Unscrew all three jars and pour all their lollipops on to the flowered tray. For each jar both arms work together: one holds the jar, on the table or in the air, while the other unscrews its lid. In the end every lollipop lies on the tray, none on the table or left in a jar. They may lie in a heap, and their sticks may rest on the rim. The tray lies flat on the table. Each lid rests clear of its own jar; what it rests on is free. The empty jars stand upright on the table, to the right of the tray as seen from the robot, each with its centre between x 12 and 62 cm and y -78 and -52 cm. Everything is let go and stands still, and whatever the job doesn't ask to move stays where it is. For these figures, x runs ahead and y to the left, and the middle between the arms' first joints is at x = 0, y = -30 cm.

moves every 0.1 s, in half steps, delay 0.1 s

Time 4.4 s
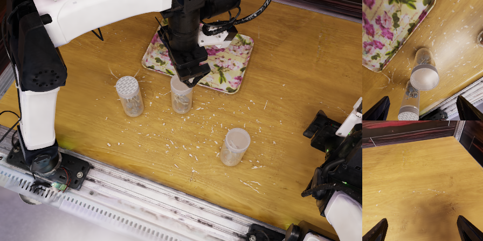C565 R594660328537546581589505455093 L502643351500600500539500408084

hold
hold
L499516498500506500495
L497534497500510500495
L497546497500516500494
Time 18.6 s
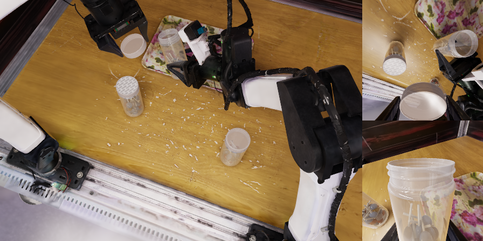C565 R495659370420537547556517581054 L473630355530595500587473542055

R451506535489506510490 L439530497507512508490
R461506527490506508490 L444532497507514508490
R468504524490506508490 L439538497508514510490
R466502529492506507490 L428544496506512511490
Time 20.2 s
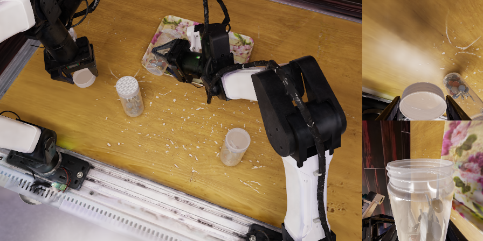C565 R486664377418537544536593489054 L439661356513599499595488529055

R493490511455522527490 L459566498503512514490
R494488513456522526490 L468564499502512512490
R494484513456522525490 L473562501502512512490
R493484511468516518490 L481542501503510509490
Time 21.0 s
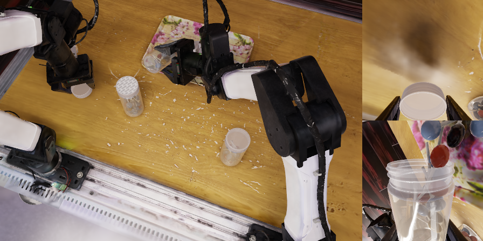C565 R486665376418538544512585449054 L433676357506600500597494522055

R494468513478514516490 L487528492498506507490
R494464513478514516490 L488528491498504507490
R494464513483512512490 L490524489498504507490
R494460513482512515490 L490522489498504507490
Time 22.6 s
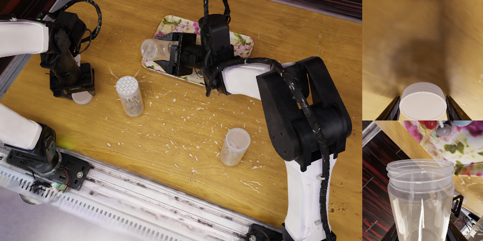C565 R485658378418535545491569429054 L431683357502600500598498519055

R502510499 L498500494
R501508497 L498500494
R501508497 L498500494
R501508497 L498500494
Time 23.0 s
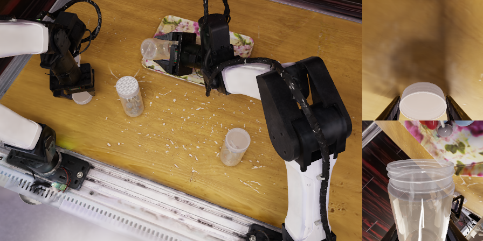C565 R485658378418535545491569429054 L431683357502600501598498519055

R501508497 L499500496
R501508497
R501508497
R501508497
R499508498
R501508497
R502508499
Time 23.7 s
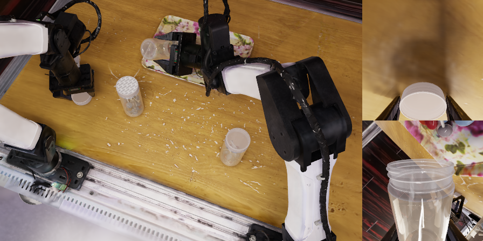C565 R485658378418535545491569429054 L430683356501600500598499519055

R502508499
R502506499
R502506499
R500506500
R500506500
R500504500
R500504500539484477490 L503500501500500500518
R500504500577468455490 L503500501500500500518
R500504500609454437490 L503476501500508500517
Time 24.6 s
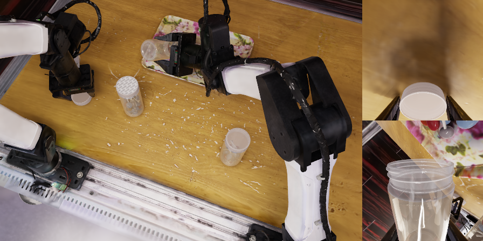C565 R485658378418536545496575434054 L430683356501600499598499519063

R500504500627448428490 L504450505502518499500
R500504500627448428490 L507422508503530497500
R500504500623450430490 L513402512507538495500
R500502500604456441490 L515412505505538496500
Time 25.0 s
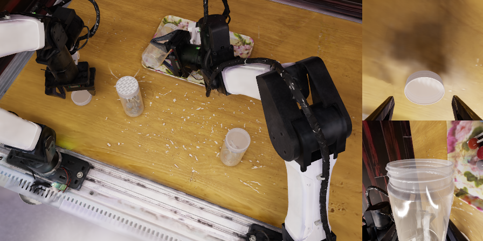C565 R485658378418536545533593486054 L430677355501600498599500512072

R519500506578472457490 L521416492501542497500
R540498511554486472490 L522416485499544496500
R543496512537494484490 L522424490501540496500
R564484524535502490490 L526428490502538495500
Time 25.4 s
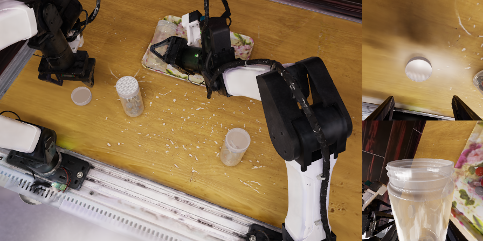C565 R487660377419537546551583523054 L433664355501600499600499492072

R574470528538504493490 L533434486501538496500
R580464528538502495490 L537434484501538496500
R584456527540502494490 L544436486504538494500
R582446526545500494490 L547442483504536494500
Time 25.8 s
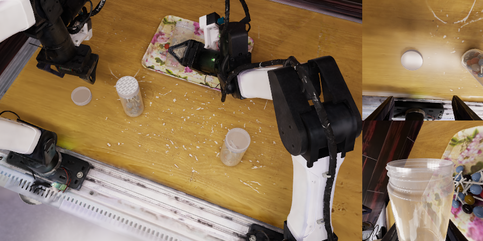C565 R499663381424537553557577528054 L438655353501600499596499473072

R581442524547500494490 L551444482504536492500
R553442517539498496490 L536458489504526492500
R555444516538498495490 L545462488504524492500
R561446516538498493490 L556466484504528492500
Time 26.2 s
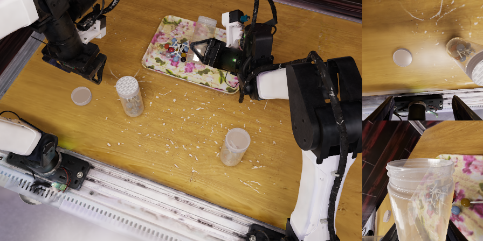C565 R513662384428532561561570536054 L444649350502600498590498457072

R574450518539500490490 L572462480505534492500
R559452515533500492490 L556470490504522492500
R560454514535500491490 L559482487502518493505
R562458514535500491490 L570488481502520495505
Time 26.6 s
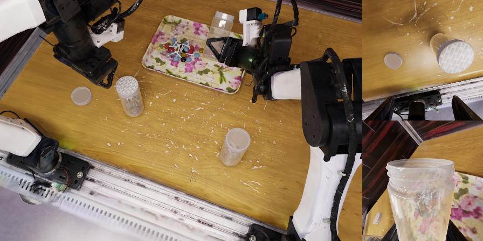C565 R524661387431528567566563541054 L452645347503600499582497442073

R575460513536500489490 L589486474504526492500
R560466512531500491490 L572486487504518492500
R564474511528500490490 L571488491505514492500
R563482509528500488490 L579492488505516490500
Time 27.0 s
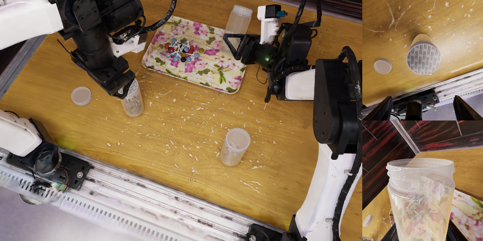C565 R535658389435523572570555546054 L462644341502600498572497431076

R574490509529500485490 L597492480507522489500
R558496507524500489490 L579492488507516489500
R563504509521502488490 L581492490506514487500
R563504509521502488490 L586492486504516488500
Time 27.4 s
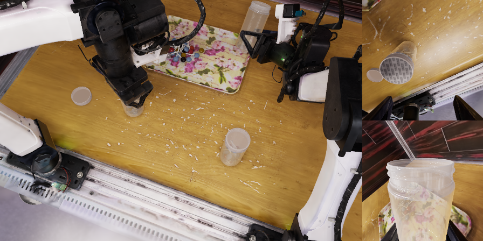C565 R547656391439518577575545549054 L472645337502600498563497422076

R574502511524502485490 L603492480504524488500
R559498510521500488490 L584492486504518488500
R566494512523502487490 L583494487504518488500
R567490514525502487490 L585492482504520488500
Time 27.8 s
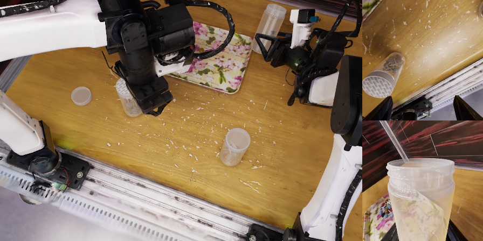C565 R557659391443516580579538548054 L483645333503600498553497415076

R576490517528502483490 L602492476504526488500
R559492515523500487490 L584496480505522490500
R564494513522502485490 L580496481505522490500
R568496511522502485490 L584494480505526490500
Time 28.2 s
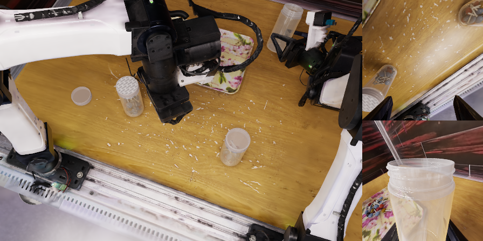C565 R569660393447512584583530548054 L494645328504600498543497410076

R579500512524502483490 L600494476505530490500
R561500510519502487490 L580498480503526490500
R565504508518502485490 L575500477504526492500
R565506510520502484490 L577498476504528492500
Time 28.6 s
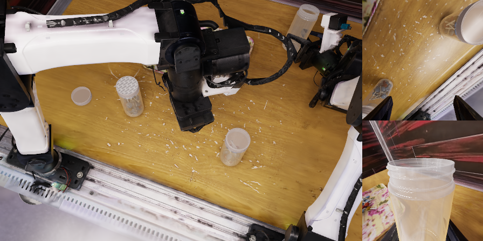C565 R580662394451509587586521546054 L506645324505600499531497405076

R575510513521504482490 L596494471505532490500
R558510509516502486490 L577500476504526492500
R557514505516502486490 L568502477502526495500
R550514508516500486490 L561500480503524497500
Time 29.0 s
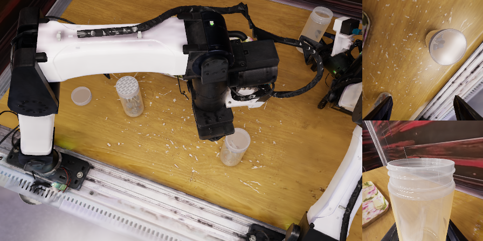C565 R590664395455506589589513544054 L517645320508600499518498402076

R548518508517502488490 L567498480504524494500
R541520507513500489490 L560502478502524495505
R533514503510500492490 L544504482503520497500
R525508504510500492490 L538502488501516497500
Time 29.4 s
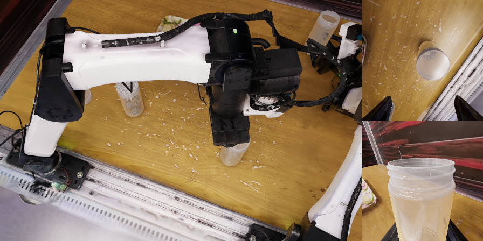C565 R597668396457504590590507543054 L526645317508600500508499400080

R516508503508498493490 L535502490501514497500
R511510502506498494490 L535502490501512497500
R511514502505498496490 L532504488501512497500
R513514502505498496490 L529504487501510497500
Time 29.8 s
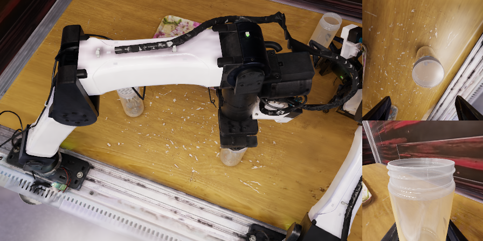C565 R599670397458503591591504542054 L530645315508600500502499400081

R513514502505498496490 L530504489501510496500
R513514502505500496490 L528504490502510495500
R511508500 L525504493501508496500
R509502501 L521504494501506496500
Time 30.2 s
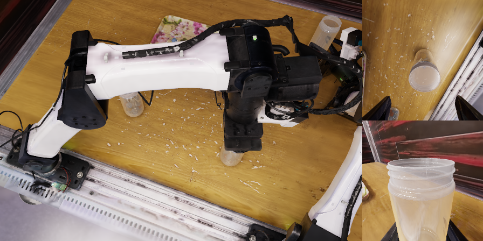C565 R600672397458502591591503542054 L532645314508600500499500400081

R509502501 L520504497501504496500
R509502501 L518504496
R509504501 L518504496
R509502501 L518504498
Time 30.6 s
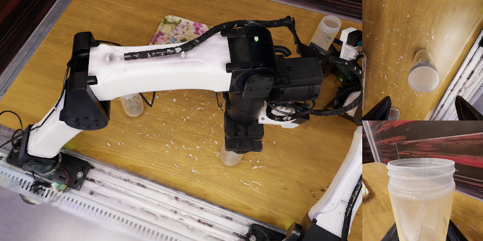C565 R600672397458502591591502542054 L532645314508600500498500400081

R509504501 L516504496
R504502501 L512502498
L508500499
L506498500
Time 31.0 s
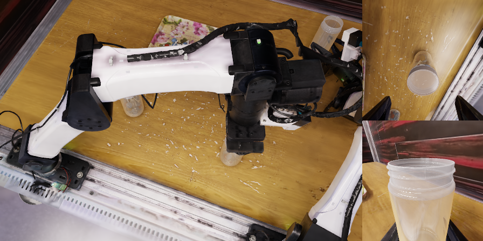C565 R601672397458501591591501542054 L533646314508600500497500400081

L504498501
hold
hold
hold
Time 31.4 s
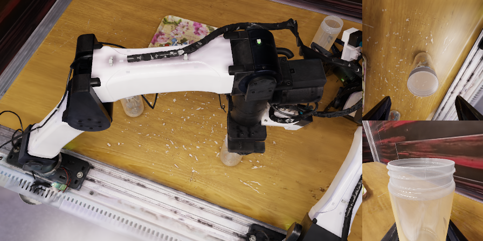C565 R601672397458501591591501542054 L534646314509600500496500400081

hold
R498502501498498501524 L500510500499504504500
R500502500500498500524 L498518501501508508500
R506494487497500499521 L496532501500514513500
R514486474 L490542502500518517500
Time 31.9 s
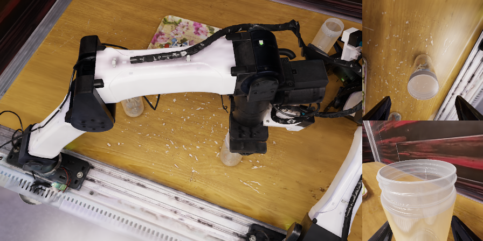C565 R601672397457501590590500543077 L535647314509600500494500400081

R520478461494500500500 L487540500502518516495
R522468456493500498500 L487532500500516513495
R520460461 L490522502501514508500
R514454469 L489518500501512508500
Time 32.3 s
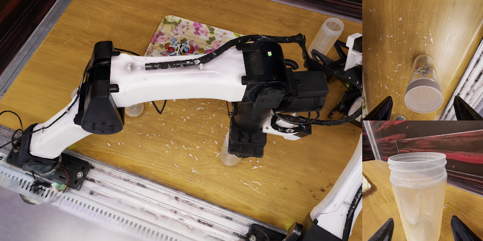C565 R604673392458504590591503542077 L535653314504600500486500401077

R504458482 L487518500499508509500
R502460482501498497500 L487520500499506509500
R502462482499500498500 L489520500499504509500
R506460481 L490522502500504506500
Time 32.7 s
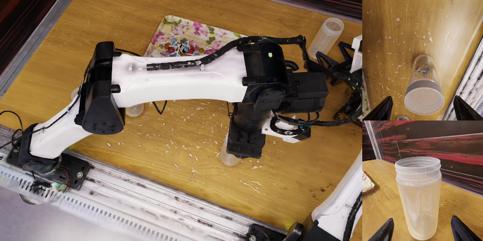C565 R605671389457505590590503543077 L535654314503600500482500402077

R508456482 L490522502500504506500
R508458482501500496500 L489522500498504507500
R505462483 L492514501500504506500
R502464489 L492510501
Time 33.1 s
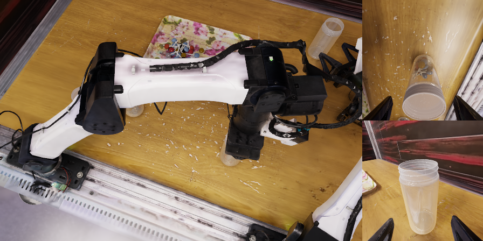C565 R606670386457506590591503542077 L535656313502600500480500402077

R499468492 L490510502
R500472494 L490508502
R500472494 L489506500
R500470494 L490506502
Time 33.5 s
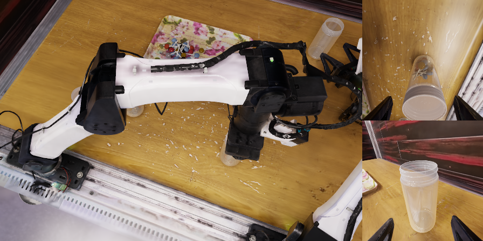C565 R606669386457507590590503543077 L535656314501600500479500402077

R501472496 L489506500
R501480497 L489506500
R500494500 L491506499
R499504498 L494504500
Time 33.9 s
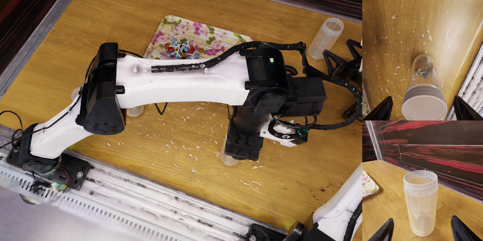C565 R606665385457506590590501543077 L534657314500600500479500402077

R499506498
R500506500
hold
hold
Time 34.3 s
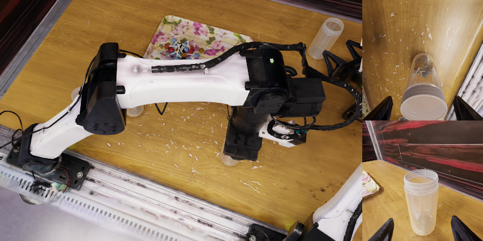C565 R606665385457506590590501543077 L534657314499600500479499402077

R497480499500506494500 L500500500500500500460
R494456496498512488500 L500500500500500500460
R480434486498514482500 L500500500500500500460
R476414481500514477500 L500500500500500500460
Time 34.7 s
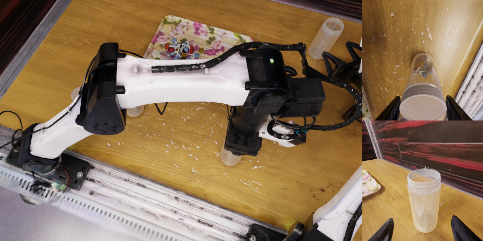C565 R605663383459509591591501541077 L534657314499600500479499402056

R466424483500510477500 L500500500500500500460
R455446476497504480500 L499490503499498496460
R449466470494500483500 L499478503500496494490
R443472461490498484500 L499468504500494489490
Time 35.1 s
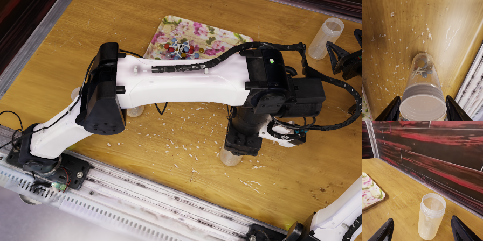C565 R600648379463511592592489538077 L534657314499600500479499402056

R459482475493498488500 L499468503500496489490
R454480472496494489500 L496450512501492485490
R448486468494492489500 L494432519501490478490
R433486456492488490500 L491414527501486472490
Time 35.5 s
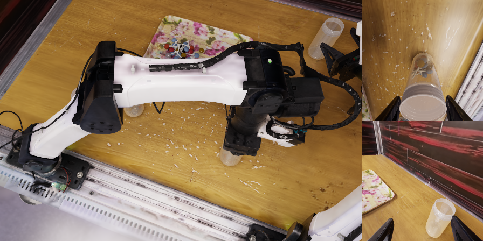C565 R593643373462515591590483541077 L533657314500600500479500402056

R449482470497490491500 L499416526501488472490
R448482468498488490500 L503408537500486466490
R441490462497484491500 L500412542500486466490
R425490451493480492500 L492412550500484466490
